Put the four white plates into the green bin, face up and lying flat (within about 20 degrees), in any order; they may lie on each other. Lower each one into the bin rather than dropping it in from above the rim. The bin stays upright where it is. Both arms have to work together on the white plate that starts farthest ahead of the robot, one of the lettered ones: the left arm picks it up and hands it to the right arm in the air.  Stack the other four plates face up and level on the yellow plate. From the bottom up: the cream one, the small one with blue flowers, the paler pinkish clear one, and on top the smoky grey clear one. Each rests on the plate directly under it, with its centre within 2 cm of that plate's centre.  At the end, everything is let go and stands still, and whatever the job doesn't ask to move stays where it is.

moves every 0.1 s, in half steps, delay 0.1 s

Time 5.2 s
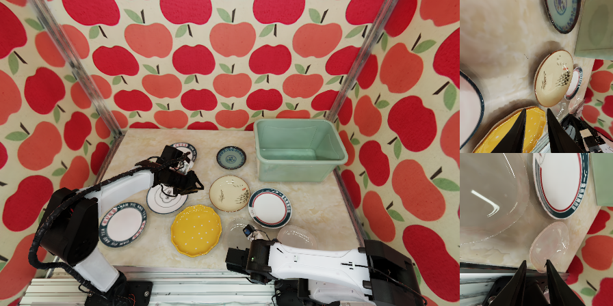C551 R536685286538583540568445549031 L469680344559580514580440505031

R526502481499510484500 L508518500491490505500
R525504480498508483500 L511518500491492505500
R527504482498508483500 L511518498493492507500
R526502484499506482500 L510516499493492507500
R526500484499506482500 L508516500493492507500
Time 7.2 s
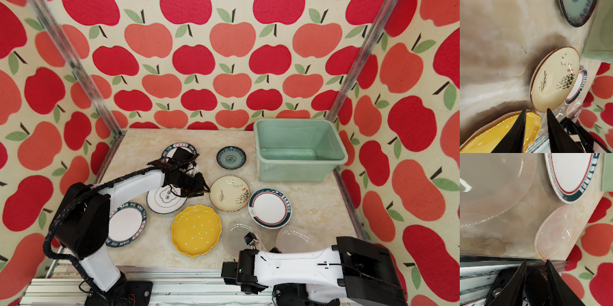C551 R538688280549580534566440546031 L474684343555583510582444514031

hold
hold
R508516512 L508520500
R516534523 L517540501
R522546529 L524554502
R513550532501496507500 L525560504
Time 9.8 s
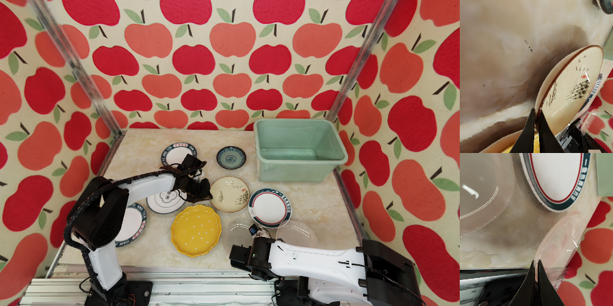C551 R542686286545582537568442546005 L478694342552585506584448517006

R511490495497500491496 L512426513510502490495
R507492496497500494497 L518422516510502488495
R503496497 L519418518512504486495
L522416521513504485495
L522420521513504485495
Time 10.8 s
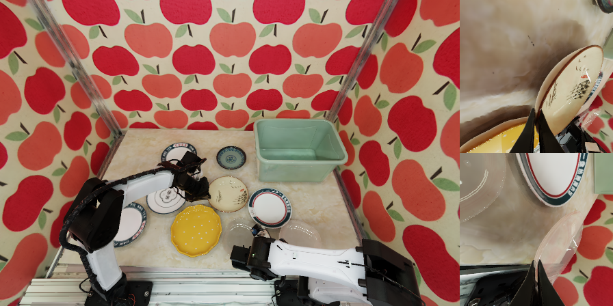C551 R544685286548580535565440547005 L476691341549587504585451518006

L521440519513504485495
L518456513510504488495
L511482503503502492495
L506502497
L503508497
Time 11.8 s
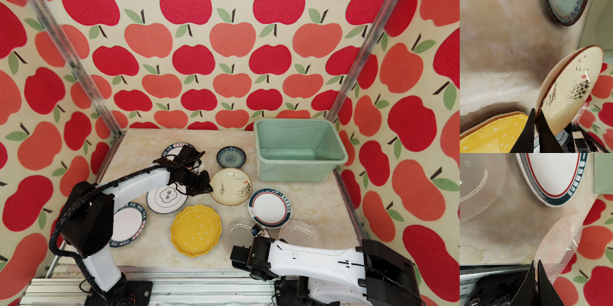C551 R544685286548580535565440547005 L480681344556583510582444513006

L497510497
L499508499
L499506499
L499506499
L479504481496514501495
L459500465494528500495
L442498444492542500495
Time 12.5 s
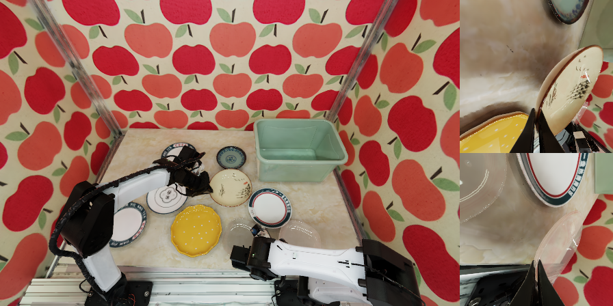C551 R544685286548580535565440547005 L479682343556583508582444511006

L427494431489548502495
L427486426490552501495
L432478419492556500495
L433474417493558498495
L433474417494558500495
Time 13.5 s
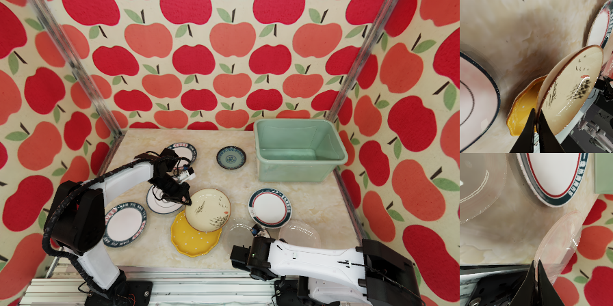C551 R544685286548580535565440547005 L458683330550584481579446470006

L465478451490524504495
L466480452490522507495
L465482454490520507495
L463482455491518508495
L463482455490518510495
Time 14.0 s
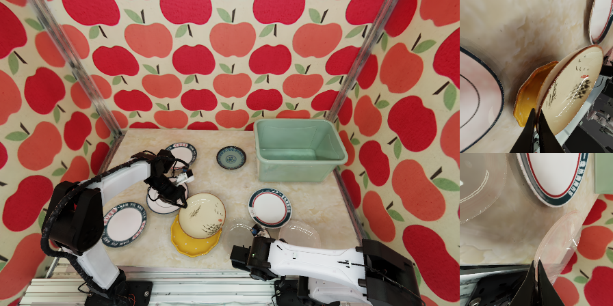C551 R544685286548580535565440547005 L455683327548585477574447459006

L463482452490518510495
L462484451488516511495
L468484454487512509495
L472486455484508509495
L476488454481506509495
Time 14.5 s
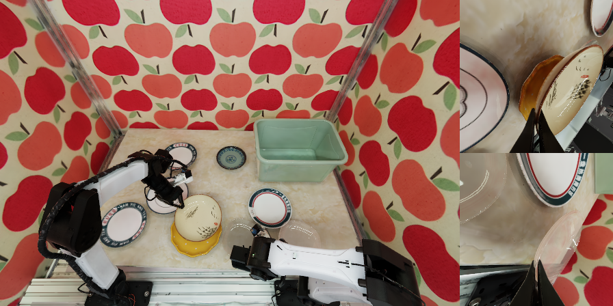C551 R544685286548580535565440547005 L452682326546586477571449452006

L476488454481504509495
L477488455481502509495
L477488455481502509495
L480488458481502509495
L483490461483502508495
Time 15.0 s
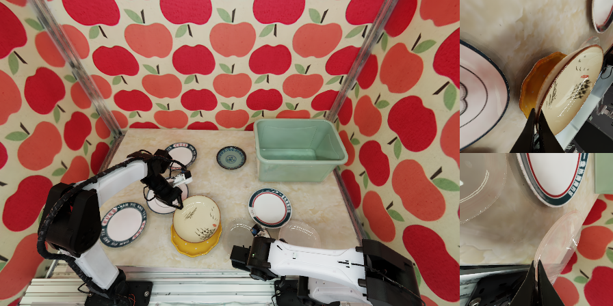C551 R544685286548580535565440547005 L451682325544586475571450451006

L488492467484500507495
L491492476487500504495
L495494483491500503495
L496496490
L499498496
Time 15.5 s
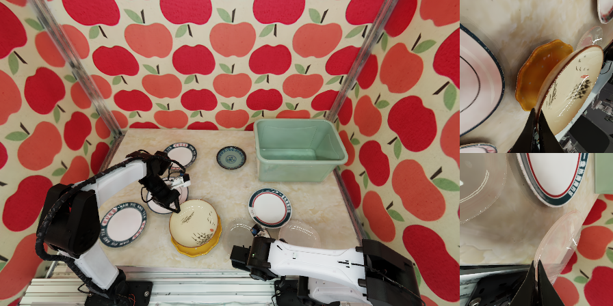C551 R544685286548580535565440547005 L449681321542586470572449454006

hold
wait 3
L504516504500504500495
L504532507500508500495
L504546507500508500495
L504562507499508501495
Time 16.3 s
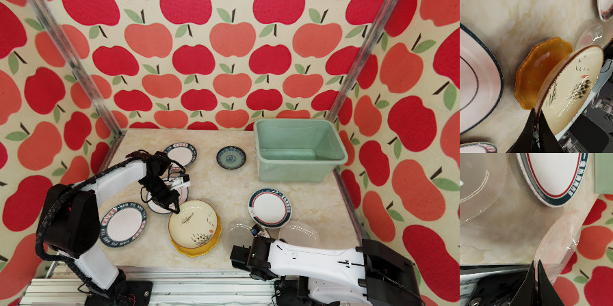C551 R544685286548580535565440547005 L449681321541586469571448453006

L504566504497506500495
L501566499
L502554496
L502544496
L502536496
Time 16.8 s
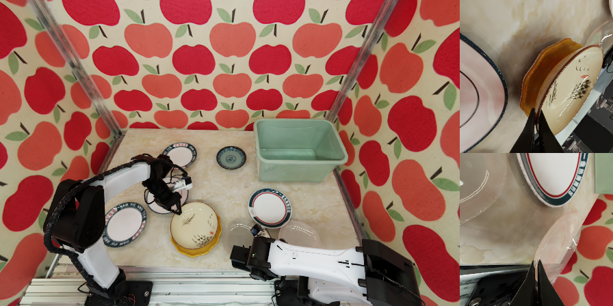C551 R544685286548580535565440547005 L449687322541586469570449450006

L502532493494500503495
L500532492493500504495
L500530489491500503495
L496532493494500505514
L493524498498500507505
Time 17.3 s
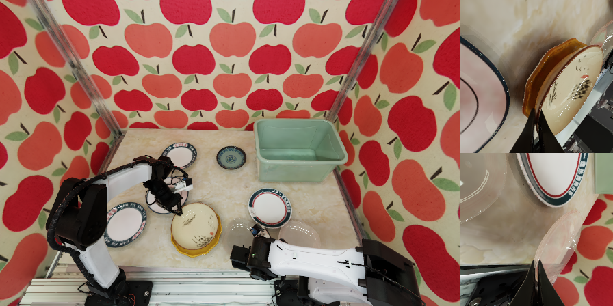C551 R544685286548580535565440547005 L449690322541586468570448451007

L493516504503502509512
L491518508505502509506
L487514509504502510507
L483510514505502511500
L475496518505502511500
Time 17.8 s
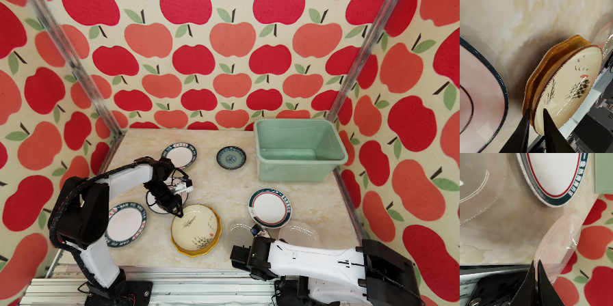C551 R544685286548580535565440547005 L449691321541585467570448452020

L471484522505502511500
L465458527505504511509
L462440524504504510509
L485456533501488507505
L506482541497472506500
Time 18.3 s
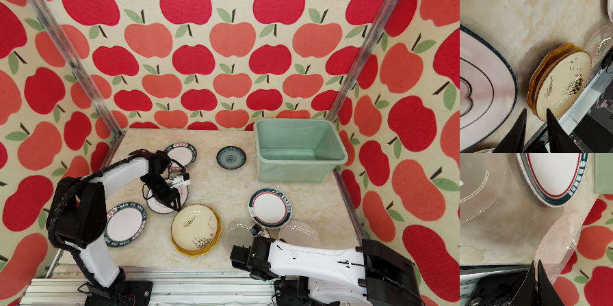C551 R544685286548580535565440547005 L447684326541586470571449451029

L524504549496458501500
L538512561496448498500
L547516574500444494500
L551514584503442492500
L558512588506440489500
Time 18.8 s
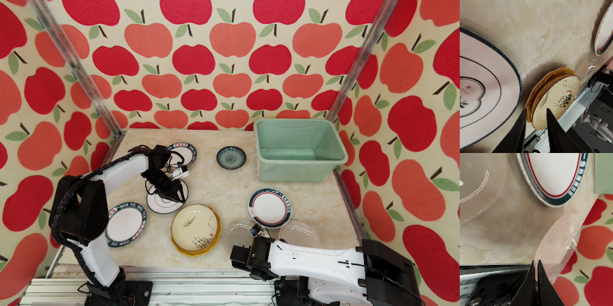C551 R544685286548580535565440547005 L451684334548585478580447472029

L559512590506440489500
L559512590506438489500
L558516588506438489500
L557516590507438488500
L556514592510438488500
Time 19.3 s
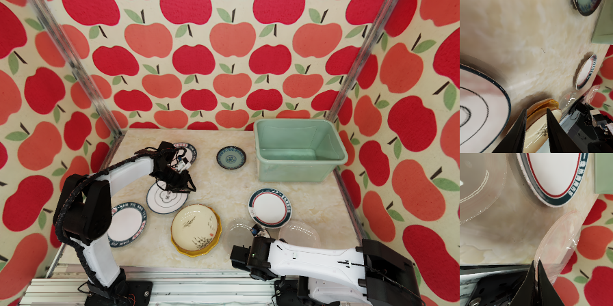C551 R544685286548580535565440547005 L461685346558582497582442501029

L556508595512438486500
L556504598515436486500
L553502601516436488500
L552500602516436488500
L550498603517436489500
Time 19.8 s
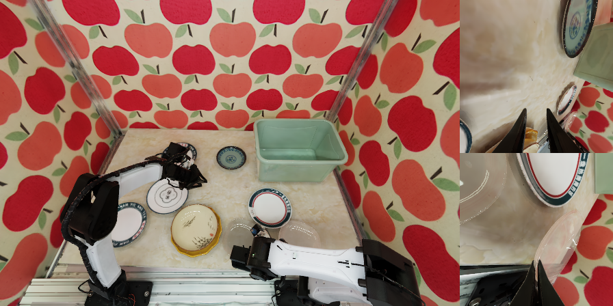C551 R544685286548580535565440547005 L471687357562577517572436527029

L549496602519434488500
L546490599520438489500
L541484596522442488500
L534478592523448489500
L523470580524460491500
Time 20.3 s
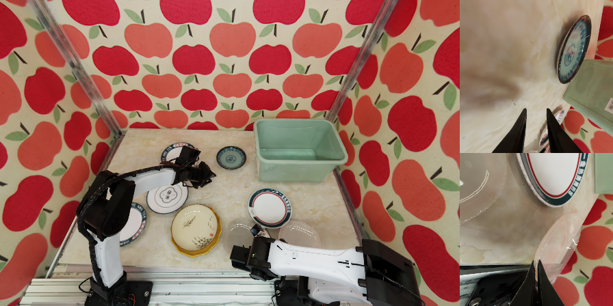C551 R544685286548580535565440547005 L480692367556575535559434547029

L520466574523466492500
L519466567523470492500
L521470566523472495500
L522472559523474495500
L521474557521476494500
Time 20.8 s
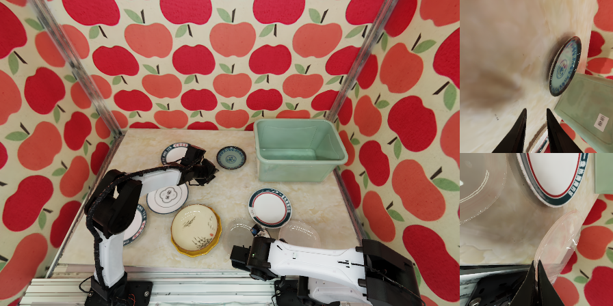C551 R544685286548580535565440547005 L483692372552573544550432553029

L519472556521476494500
L518470557521476494500
L517468553523480495500
L514466547521484496500
L510468543520488495500
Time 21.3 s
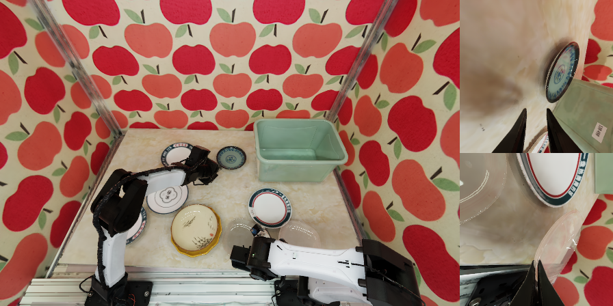C551 R544685286548580535565440547005 L485692375549572549546431556029

L509468541520488495500
L507470540519490496500
L507470540519490496500
L507472534519492496500
L506478524516494496500
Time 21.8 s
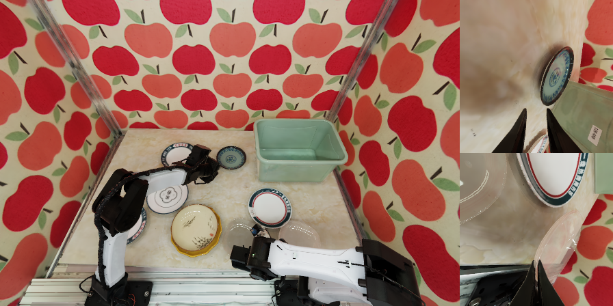C551 R544685286548580535565440547005 L485691378547570553544429555029

L505486514509496497500
L504494507
hold
hold
hold
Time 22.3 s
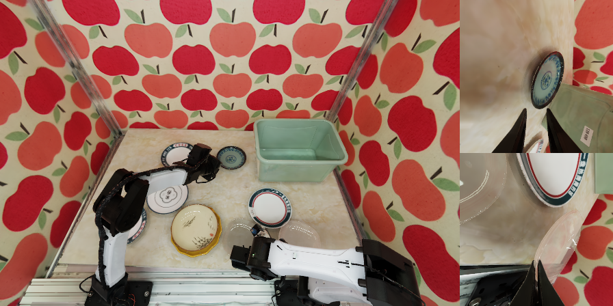C551 R544685286548580535565440547005 L486688381547567558541426553029

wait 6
L507518507
L514534517500502500500
L519542523
L520542525
L521524522503502497495
L519510520506502497495
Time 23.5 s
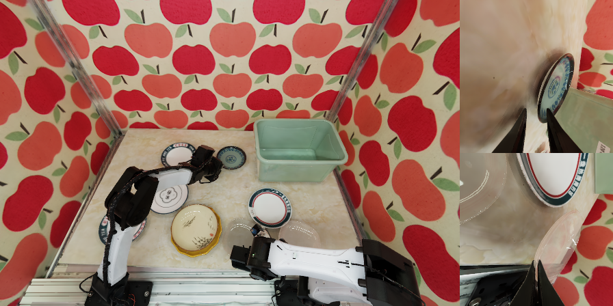C551 R544685286548580535565440547005 L489696384546568557542427554029

L510508510
L505504506
L501504501
L500504500
L501504499
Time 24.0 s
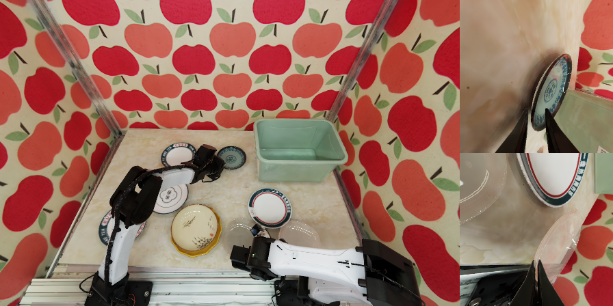C551 R544685286548580535565440547005 L491696387547566558541425552025

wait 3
L499504499500502500475
L499504499499502501475
L499500499500500500491
L499496499
L499480499
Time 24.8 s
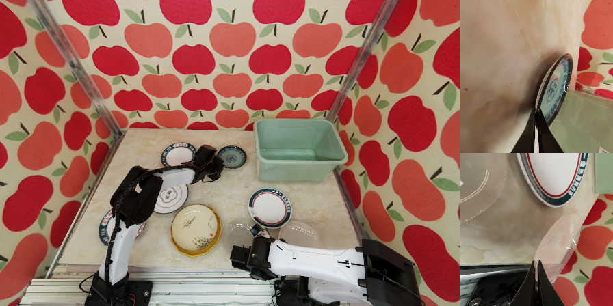C551 R544685286548580535565440547005 L491697387547566558541425552005

L499462499
L497434497
L497406497
L497410497
L499414499
L501422504507500496497
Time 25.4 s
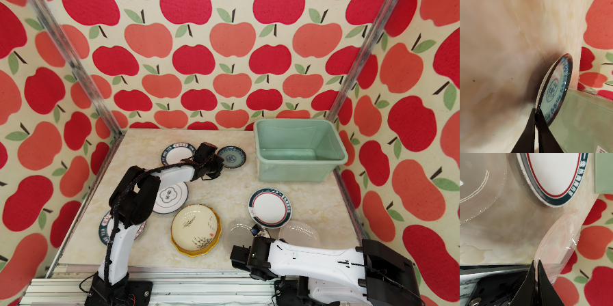C551 R544685286548580535565440547005 L490694386545570555543429555005

L503430506509500495497
L504430507510500493497
L505428509512500492497
L505432509512500492497
L505446509510500493497
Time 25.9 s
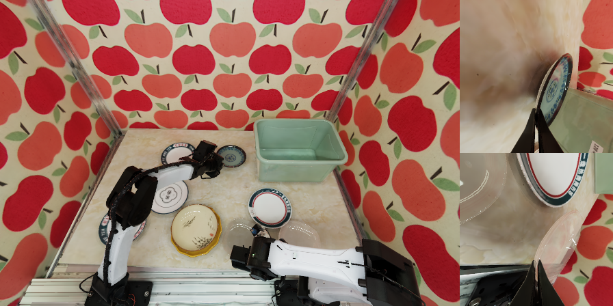C551 R544685286548580535565440547005 L490690385545570555543428555005

L504470507506500497497
L501496504
L500510500
L497514497
L497514497
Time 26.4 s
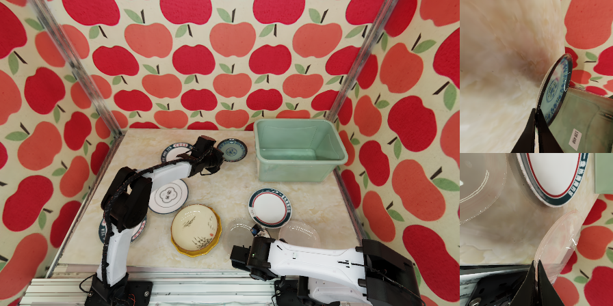C551 R544685286548580535565440547005 L491683387547566558541425551005

L499514499
L499514499
L499514499
L499514499
L499512499
L499512499
L488510476497512500497
L477508455497526500497
L465502437497536500497
L464472435503540497497
L465444442509542492497
L469438441510544490497
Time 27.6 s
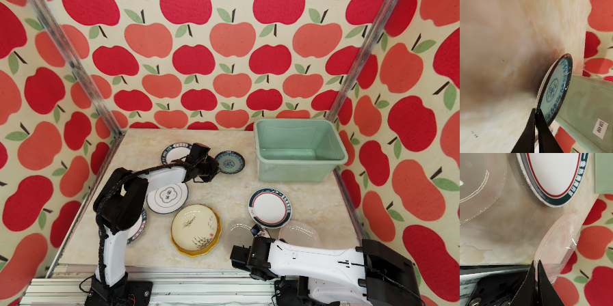C551 R544685286548580535565440547005 L485690376553571546552430549005

L472450433507548490497
L470466424502548493497
L467476418499548496497
L465478415497548494497
L465478413497550494497
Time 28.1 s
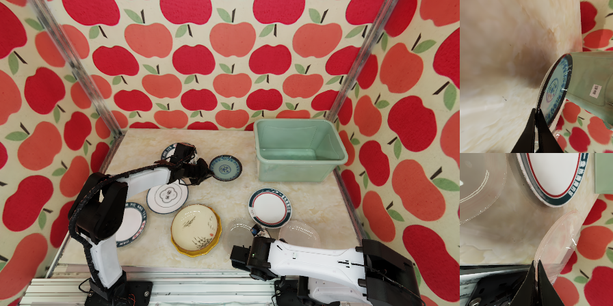C551 R544685286548580535565440547005 L479684365565569533561427532005

L465478410497550494497
L465478407496550493497
L464480403493550493497
L464480400493548493497
L461480397490548493497
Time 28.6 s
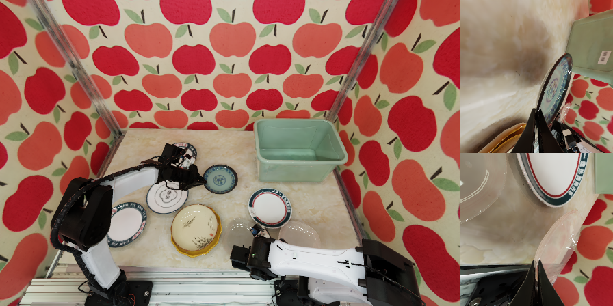C551 R544685286548580535565440547005 L472681353571569514567427515005

L461480394490548493497
L461480394488548493497
L459480395489546491497
L459474398490546493497
L461468403493546493497
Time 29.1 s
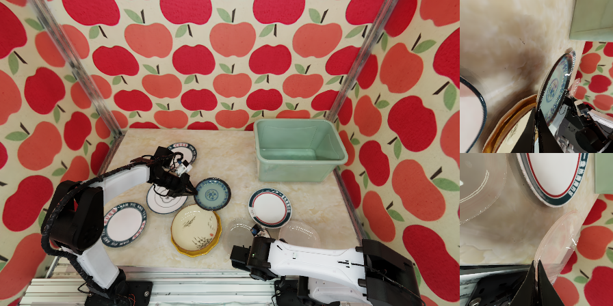C551 R544685286548580535565440547005 L464681339571570494570428497005

L461466405495546494497
L474466426493532493497
L475468430493530496497
L475472433492526497497
L474474437493526498497
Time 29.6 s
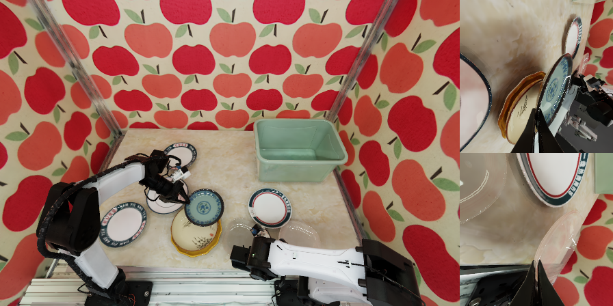C551 R544685286548580535565440547005 L458679329568571480567429478005

L475478447492518500497
L476482451491514503497
L479484454493512504497
L479484454493512504497
L479486454491510505497
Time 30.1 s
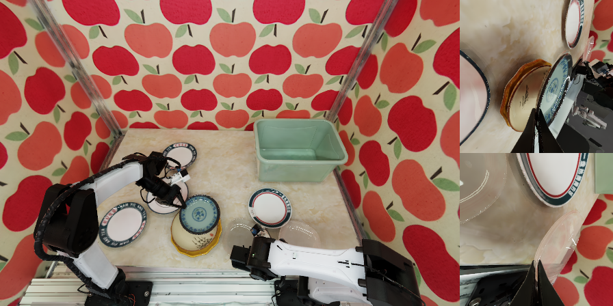C551 R544685286548580535565440547005 L455678324564573474565431467005

L477488453489510505497
L478490450487510507497
L480492450486510505497
L483490456484506504497
L487490457484502501497
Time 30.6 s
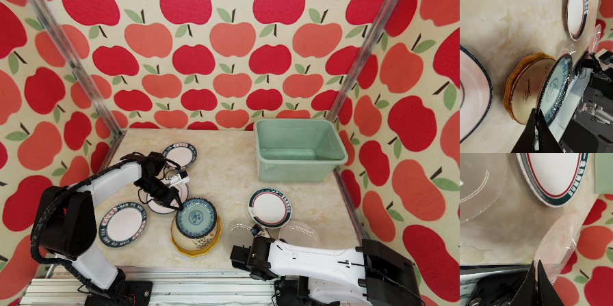C551 R544685286548580535565440547005 L453678322560575473564435460005

L490490460484500501497
L490488463484498501497
L490490463482498501497
L491492462482498501497
L493494466482498501497
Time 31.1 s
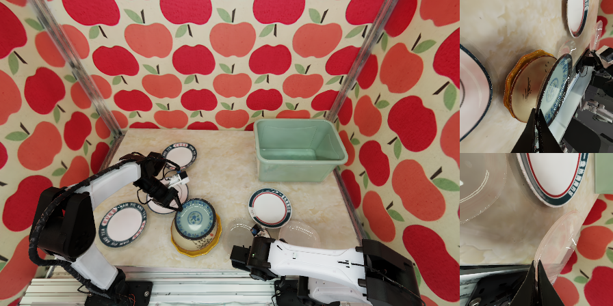C551 R544685286548580535565440547005 L452677321559576472564435459005

L494492473486498500497
L498492483490498498497
L500494492493498498497
L503496494
L504498499
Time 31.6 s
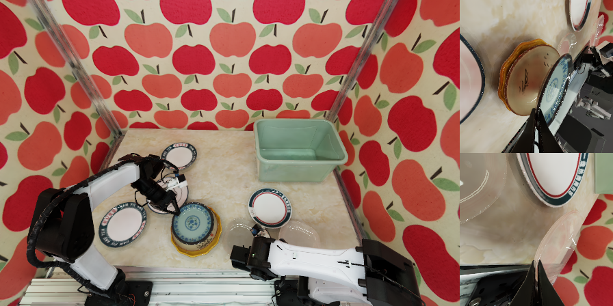C551 R544685286548580535565440547005 L451677317558575467565434464005

L504498502
L504500502
hold
hold
hold
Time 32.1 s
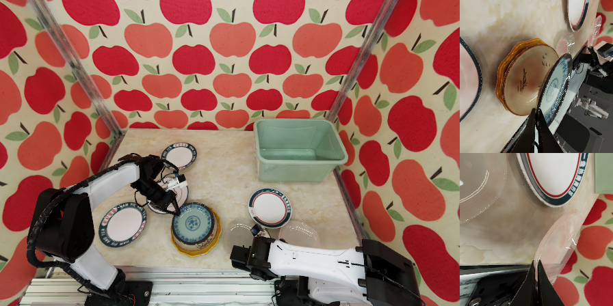C551 R544685286548580535565440547005 L451676317559574467565432464005

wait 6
R481496504500488500497 L498522504
R462492509500476500497 L496542504
R444490511503464500497 L496560504
R430486516506458503497 L494570503
R426484520507456504497 L496558507
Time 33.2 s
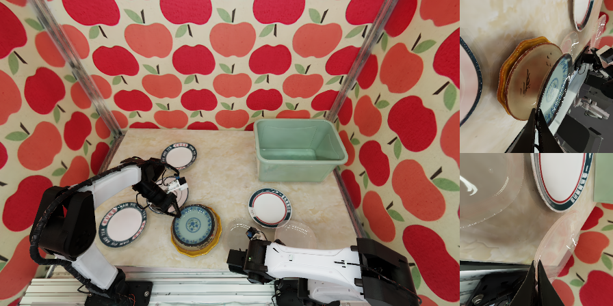C551 R540685285545580539559440554005 L451681316559573466565432466005

R426482523507456504497 L497546511
R424482524507454504497 L498532513507500499497
R423482523508454506497 L497524508
R421480522508452506497 L497518503
R419480521508452506497 L497512503
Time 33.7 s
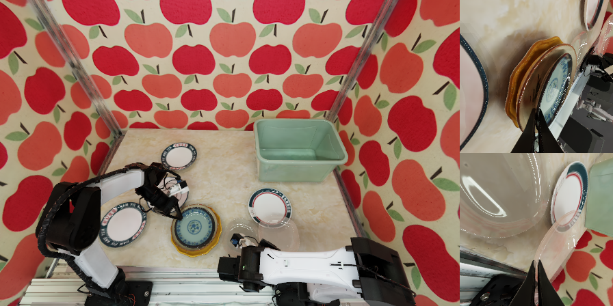C551 R529683287533581549544441567005 L451688317559574467565432465005

R417478523511452506497 L497510503
R414478523511452506497 L496508501
R412476523510452507497 L496510501500500503514
R409474523511452509497 L494512500501502504506
R407474521510452510497 L497512497500502506508
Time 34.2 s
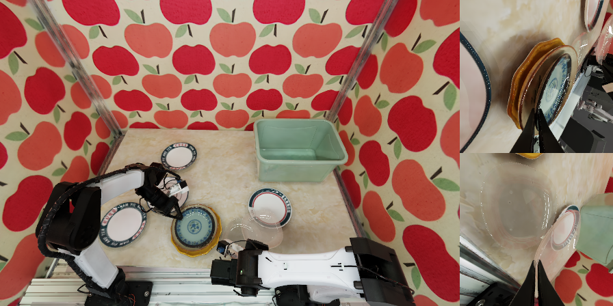C551 R518681289518580557525440576005 L451688318559574468565433465010

R407474521511452512497 L497510497501502507500
R405470521511452512497 L492504500501502507500
R402468521511452514497 L486500502501502507500
R399464521509452516497 L477488508501502507500
R398462519509452516497 L470478509501502507500
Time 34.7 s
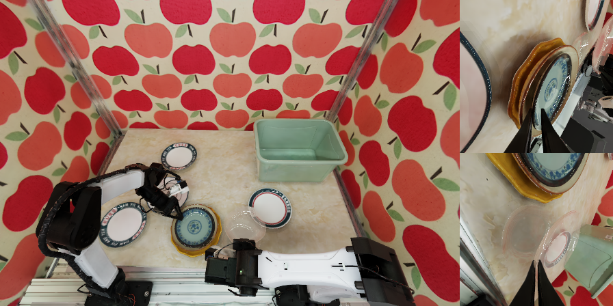C551 R507681291502580560502440580005 L451688318560574468565433465014

R395462519508450517497 L463454516501504507516
R393462518505450520497 L459438514500504508516
R395464514504450519497 L457452530498494507509
R395462511502450517497 L453478538497480506500
R394460509501448516497 L453500547494470505500
